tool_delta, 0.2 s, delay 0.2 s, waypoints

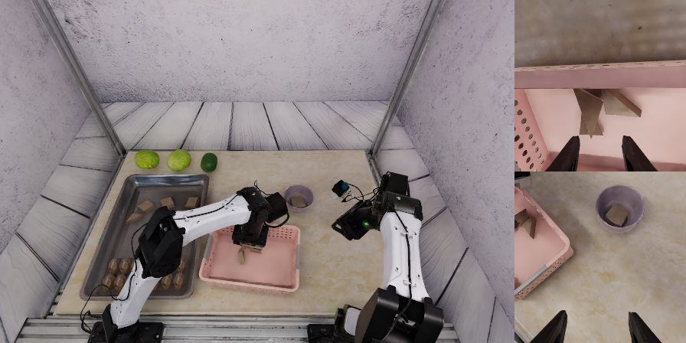R 238 697 429, -36 82 44, 78 1 63, 55. L -42 822 423, -13 99 7, 97 14 -18, 37. Camera 887, -1 74 67, 100 2 0

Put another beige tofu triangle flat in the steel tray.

R500499500500500500501 L503494499502502498499
